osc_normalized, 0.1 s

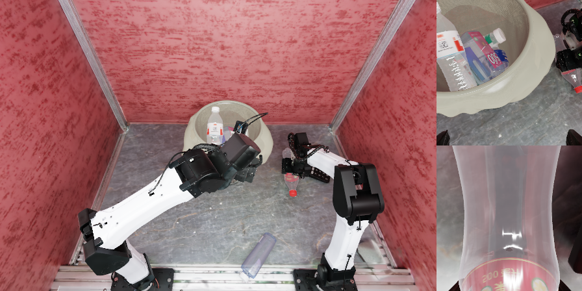R 422 -274 37, 29 -4 -96, -13 -99 0, 60. L 271 4 351, 73 -27 -63, -37 -93 -4, 89. Camera -112 55 880, 63 0 -78, 1 -100 0

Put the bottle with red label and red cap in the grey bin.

[-0.001, 0.006, 0.029, 0.000, 0.000, 0.000, 0.57, -0.058, -0.025, -0.056, 0.018, 0.032, -0.026, -1.00]
